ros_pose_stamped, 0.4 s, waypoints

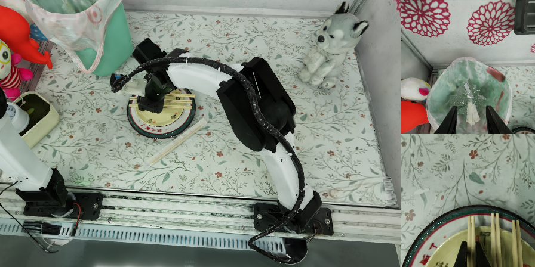R 296 129 55, -1 54 -84, 100 -1 -1, 8. L 479 323 398, 80 -5 -59, -6 -100 0, 36. Camera -98 -76 717, 43 3 -90, 6 -100 -1
right_pose: {position: {x: 0.2957, y: 0.1292, z: 0.0546}, orientation: {x: -0.683, y: -0.674, z: -0.197, w: 0.204}}
right_gripper: {position: 0.0075}
left_pose: {position: {x: 0.4792, y: 0.3229, z: 0.3983}, orientation: {x: 0.893, y: -0.024, z: 0.450, w: 0.015}}
left_gripper: {position: 0.0357}

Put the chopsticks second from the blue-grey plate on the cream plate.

right_pose: {position: {x: 0.2989, y: 0.1326, z: 0.0529}, orientation: {x: -0.682, y: -0.673, z: -0.205, w: 0.202}}
right_gripper: {position: 0.0000}
left_pose: {position: {x: 0.3747, y: 0.2939, z: 0.3573}, orientation: {x: 0.855, y: -0.057, z: 0.515, w: 0.037}}
left_gripper: {position: 0.0362}
